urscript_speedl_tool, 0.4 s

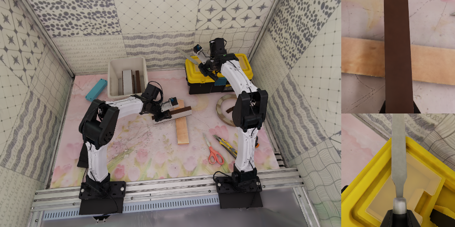R 172 722 731, -24 75 61, 76 -25 61, 18. L -8 864 517, 63 76 14, 22 0 -98, 22. Camera 920, 0 85 52, 100 0 0

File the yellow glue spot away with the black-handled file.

speedl(in_tool([0.033, 0.009, -0.059, 0.00, 0.05, 0.01]), a=5) # right
rq_move(255) # right
speedl(in_tool([0.000, 0.000, 0.000, 0.00, 0.00, 0.00]), a=5) # left
rq_move(255) # left
